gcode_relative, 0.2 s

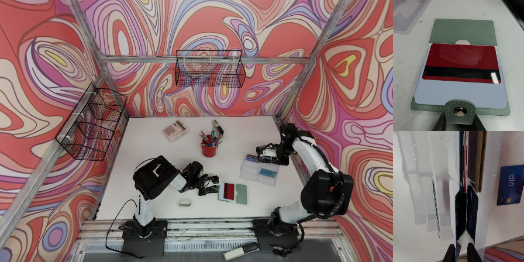R 283 -348 136, 9 -3 -100, 95 -29 10, 13. L 184 -41 13, -10 -85 -51, -99 11 2, 21. Camera -124 74 888, 63 -1 -77, -2 -100 1

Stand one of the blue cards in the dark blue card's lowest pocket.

T1 G91 G1 X-0.1 Y1.6 Z-2.7 A-0.7 B-1.4 C-0.7 S14.0
T2 G91 G1 X0.0 Y0.0 Z0.0 A0.0 B0.0 C0.0 S13.9
